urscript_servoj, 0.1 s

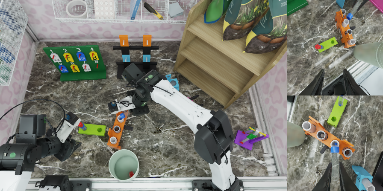R joints 42 121 108 -66 -20 -64, 293 46 118, -13 37 -92, 95 31 -1, 18. L joints 0 48 50 -72 19 29, 164 246 170, 32 -33 -89, -56 -82 11, 42. Camera 21 -1 896, 40 -1 -91, 0 -100 1
servoj([0.7402, 2.1202, 1.8786, -1.1537, -0.3574, -1.1172]) # right
rq_move(207) # right
servoj([-0.0080, 0.8336, 0.8659, -1.2535, 0.3351, 0.5056]) # left
rq_move(142) # left

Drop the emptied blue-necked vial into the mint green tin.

servoj([0.7402, 2.1157, 1.9458, -1.2643, -0.3759, -1.1322]) # right
rq_move(255) # right
servoj([-0.0600, 0.9737, 0.9499, -1.2545, 0.2200, 0.5593]) # left
